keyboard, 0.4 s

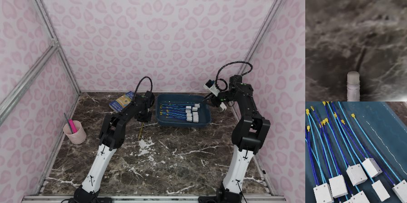R 335 704 647, -61 68 40, 56 2 83, 33. L -34 876 603, 3 99 14, 98 0 -20, 26. Camera 890, 2 75 66, 100 -3 0

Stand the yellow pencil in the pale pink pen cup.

R> x1 L> d1 x3
